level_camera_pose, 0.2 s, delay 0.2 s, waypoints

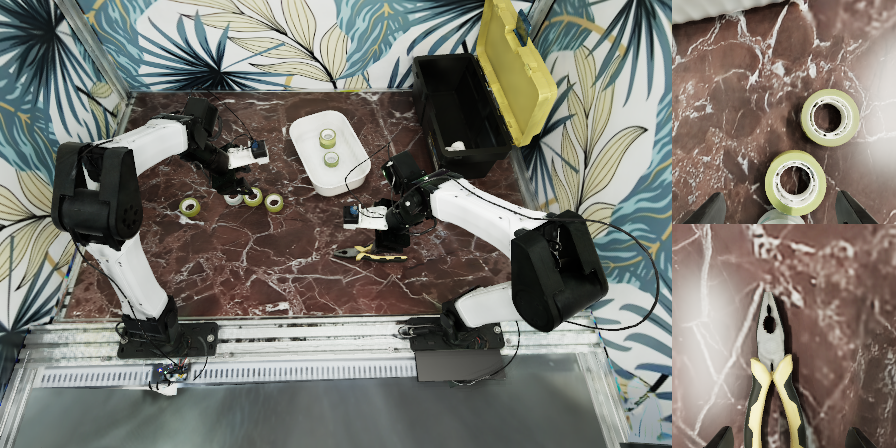R 96 770 381, -39 92 3, 0 -4 100, 61. L -210 772 536, 48 87 12, 19 3 -98, 63. Camera 842, 1 88 47, 100 -1 0
R524693345461592503500496600061 L448693384548587512519503402063

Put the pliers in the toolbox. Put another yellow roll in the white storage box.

R523695343458591500494498600060 L447694382550586510517502401064
